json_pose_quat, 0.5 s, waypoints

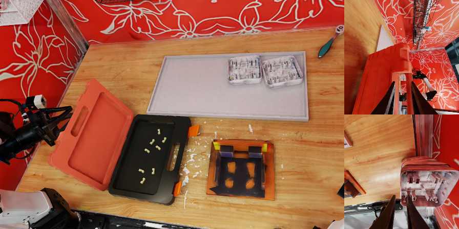R 233 -459 148, -1 0 -100, -24 -97 0, 23. L 250 309 195, 70 -70 -13, -1 -19 98, 32. Camera -92 -191 705, 53 32 -79, 19 -95 -26
{"right": {"position": [0.233, -0.459, 0.148], "rotation": [0.000, -0.993, 0.122, 0.003], "gripper": 0.023}, "left": {"position": [0.250, 0.309, 0.195], "rotation": [0.590, 0.714, 0.234, 0.294], "gripper": 0.032}}

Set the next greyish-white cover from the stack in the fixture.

{"right": {"position": [0.235, -0.457, 0.126], "rotation": [0.004, -0.992, 0.123, 0.008], "gripper": 0.024}, "left": {"position": [0.250, 0.310, 0.195], "rotation": [0.590, 0.714, 0.235, 0.294]}}
